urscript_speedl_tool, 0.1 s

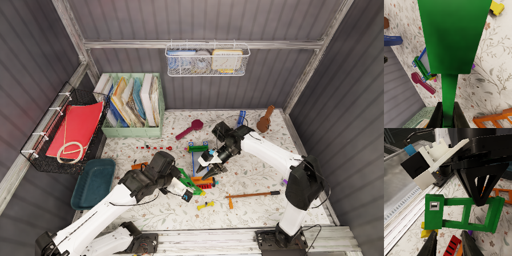R 38 682 312, -73 47 -50, -56 1 83, 28. L -60 713 315, 41 80 44, -53 60 -60, 10. Camera 894, 0 78 63, 100 0 0

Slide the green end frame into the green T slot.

speedl(in_tool([0.000, 0.000, 0.000, 0.00, 0.00, 0.00]), a=5) # right
rq_move(173) # right
speedl(in_tool([-0.064, 0.015, 0.034, -0.27, 0.22, -0.45]), a=5) # left
rq_move(255) # left
